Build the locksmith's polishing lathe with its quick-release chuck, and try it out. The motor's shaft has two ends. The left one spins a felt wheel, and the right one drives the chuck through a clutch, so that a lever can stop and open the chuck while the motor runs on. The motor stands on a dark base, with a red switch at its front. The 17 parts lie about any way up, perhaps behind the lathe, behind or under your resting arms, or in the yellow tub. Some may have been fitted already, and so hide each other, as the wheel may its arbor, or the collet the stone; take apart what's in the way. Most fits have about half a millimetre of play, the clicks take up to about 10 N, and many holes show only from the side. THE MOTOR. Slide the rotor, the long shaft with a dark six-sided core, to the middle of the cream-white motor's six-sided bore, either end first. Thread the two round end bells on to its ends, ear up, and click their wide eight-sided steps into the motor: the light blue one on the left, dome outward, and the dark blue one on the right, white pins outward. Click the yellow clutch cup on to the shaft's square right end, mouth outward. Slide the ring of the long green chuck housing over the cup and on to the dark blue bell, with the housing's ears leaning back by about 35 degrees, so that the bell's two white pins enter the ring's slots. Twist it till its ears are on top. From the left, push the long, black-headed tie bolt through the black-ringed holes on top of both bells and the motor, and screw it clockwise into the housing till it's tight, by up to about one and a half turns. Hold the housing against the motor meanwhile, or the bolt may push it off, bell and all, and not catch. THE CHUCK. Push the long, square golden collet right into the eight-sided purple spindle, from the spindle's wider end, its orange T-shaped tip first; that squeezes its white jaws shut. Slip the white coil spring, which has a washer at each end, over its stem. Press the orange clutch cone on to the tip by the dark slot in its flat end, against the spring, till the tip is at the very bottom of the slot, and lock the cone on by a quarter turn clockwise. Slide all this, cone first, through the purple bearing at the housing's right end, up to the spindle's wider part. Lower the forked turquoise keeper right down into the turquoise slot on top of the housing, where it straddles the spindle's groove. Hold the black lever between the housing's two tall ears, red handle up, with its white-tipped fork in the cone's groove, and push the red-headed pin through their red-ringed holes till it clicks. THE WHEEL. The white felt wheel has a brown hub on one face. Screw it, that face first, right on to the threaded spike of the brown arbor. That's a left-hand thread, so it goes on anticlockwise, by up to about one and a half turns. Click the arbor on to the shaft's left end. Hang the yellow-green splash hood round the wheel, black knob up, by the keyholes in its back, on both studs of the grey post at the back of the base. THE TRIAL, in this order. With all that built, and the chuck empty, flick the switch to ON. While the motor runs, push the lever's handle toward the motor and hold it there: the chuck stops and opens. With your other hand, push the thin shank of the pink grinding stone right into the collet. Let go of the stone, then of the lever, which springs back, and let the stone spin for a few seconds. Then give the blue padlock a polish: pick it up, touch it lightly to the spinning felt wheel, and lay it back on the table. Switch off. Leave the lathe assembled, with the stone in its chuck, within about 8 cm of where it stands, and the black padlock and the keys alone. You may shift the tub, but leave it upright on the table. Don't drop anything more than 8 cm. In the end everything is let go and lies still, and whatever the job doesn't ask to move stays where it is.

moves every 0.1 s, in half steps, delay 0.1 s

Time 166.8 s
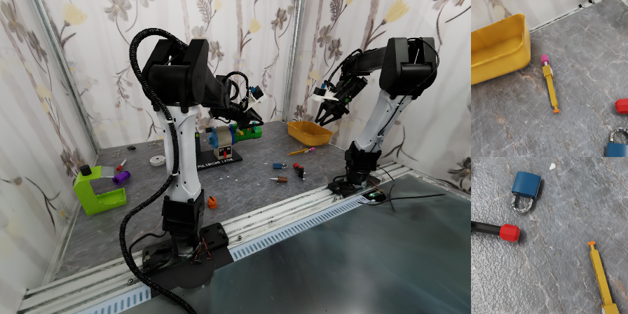C529 R584565435439578492485499599032 L531563427587541528517530406026

L544576547466472525500
L544582547468470527500
L549588550469470528500
L550594554473470527500
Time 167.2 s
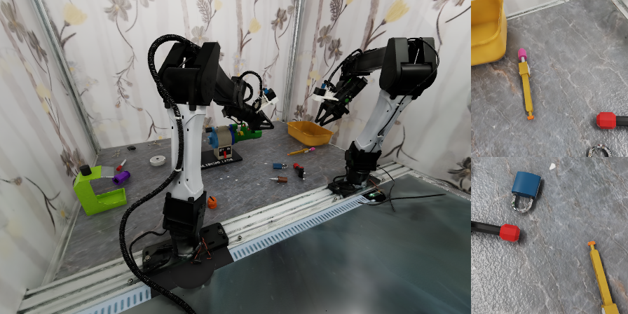C529 R584565435439578492485499599032 L542569427584549520516514402026

L547596560476470528500
L544598565482470528500
L523580559491472526500
L521582563495472525500
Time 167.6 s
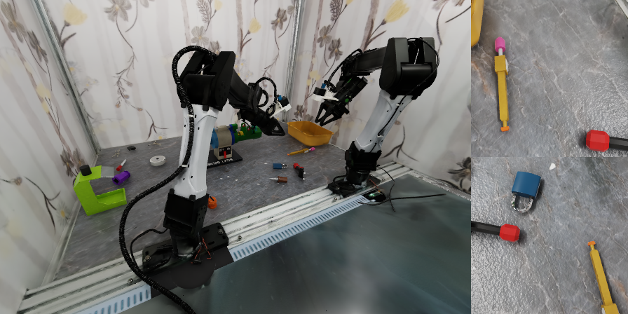C529 R584565435439578492485499599032 L554578429581557515517501401026

L522586567499472524500
L530592577501472523500
L521586566501474523500
L515580565505474522500
